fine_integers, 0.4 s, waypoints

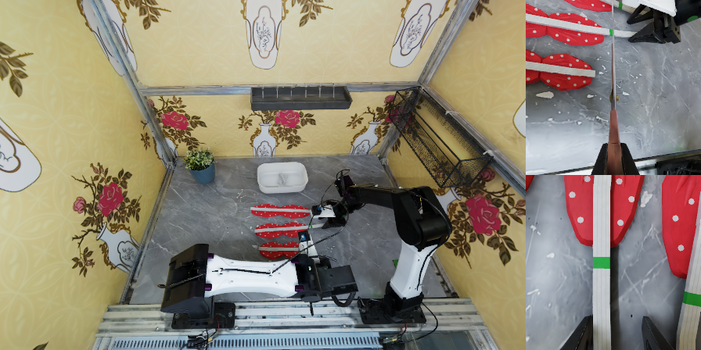R 329 -151 15, 0 48 -87, 100 8 4, 42. L 113 -54 154, 58 -26 -77, 3 -94 34, 9. Camera -124 100 851, 66 0 -75, -2 -100 -2
32935,-15097,1528,-18506,-20363,-5242,4221,11324,-5427,15366,26804,1918,8530,916

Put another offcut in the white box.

31739,-15022,1307,-18282,-20114,-4865,4250,11324,-5427,15366,26805,1917,8530,0
